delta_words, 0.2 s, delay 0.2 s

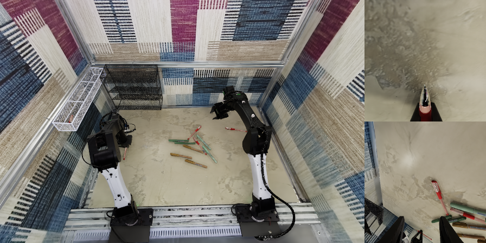R 196 755 666, -45 85 27, 36 45 -82, 41. L -366 871 504, -2 100 4, 100 2 4, 9. Camera 888, -1 78 63, 100 1 0

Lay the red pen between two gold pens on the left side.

R right 144 down 48 near 23 tipnear 18 cw 27 tipright 9 open 1 L right 4 up 3 near 7 tipnear 1 cw 1 tipright 1 close 9
